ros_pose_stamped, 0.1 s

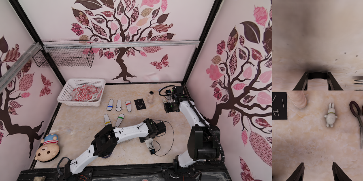R 356 -299 138, 41 8 -91, 19 -98 0, 52. L 206 -119 17, 24 9 -97, -32 95 1, 36. Camera -128 -49 894, 66 -3 -75, -4 -100 0
right_pose: {position: {x: 0.3561, y: -0.2991, z: 0.1382}, orientation: {x: -0.973, y: -0.093, z: -0.212, w: 0.022}}
right_gripper: {position: 0.0518}
left_pose: {position: {x: 0.2056, y: -0.1188, z: 0.0171}, orientation: {x: -0.162, y: 0.978, z: 0.026, w: 0.127}}
left_gripper: {position: 0.0362}

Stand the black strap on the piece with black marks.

right_pose: {position: {x: 0.3560, y: -0.2990, z: 0.1383}, orientation: {x: -0.973, y: -0.092, z: -0.212, w: 0.022}}
right_gripper: {position: 0.0519}
left_pose: {position: {x: 0.2075, y: -0.1227, z: 0.0484}, orientation: {x: -0.185, y: 0.975, z: 0.002, w: 0.126}}
left_gripper: {position: 0.0316}
